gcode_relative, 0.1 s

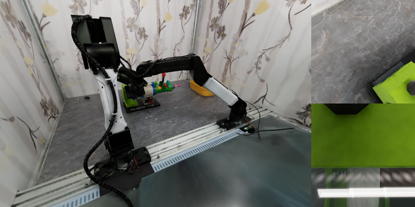R 354 161 106, 71 -1 -70, 0 -100 0, 37. L 444 262 259, 54 -45 -71, -59 -80 7, 35. Camera -328 326 430, 80 -37 -48, -42 -91 0

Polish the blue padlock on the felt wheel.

T1 G91 G1 X-1.8 Y1.3 Z0.7 A0.2 B0.0 C0.2 S0.0
T2 G91 G1 X0.0 Y0.0 Z0.0 A0.0 B0.0 C0.0 S36.1
